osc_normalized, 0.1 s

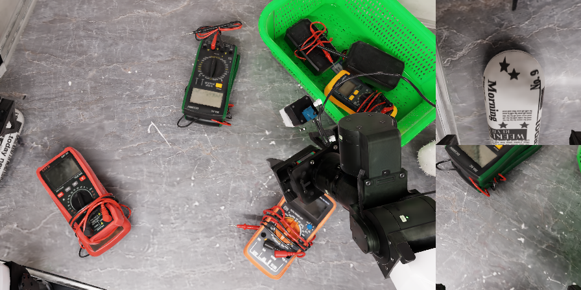R 347 -77 154, 44 48 -76, 73 -68 -1, 79. L 285 485 67, -2 1 -100, 4 -100 -1, 78. Camera 153 3 750, 28 7 -96, 25 -97 0

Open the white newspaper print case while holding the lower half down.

[0.000, 0.000, 0.000, 0.000, 0.000, 0.000, -0.77, -0.001, 0.000, -0.016, 0.000, 0.000, 0.000, -0.75]
